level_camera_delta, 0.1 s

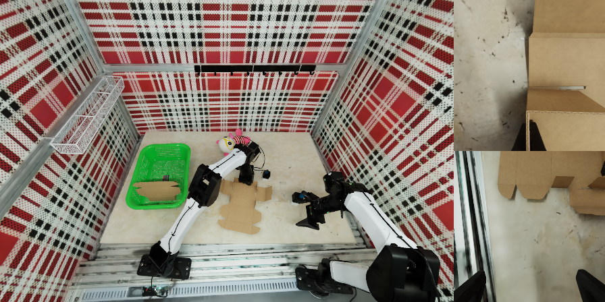R 305 727 306, -57 82 8, 16 1 99, 86. L 132 838 512, 25 96 -10, -20 -5 -98, 1. Camera 855, 1 75 66, 100 -2 0

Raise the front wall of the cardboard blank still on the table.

R500500500500500500501 L494490500507498500499
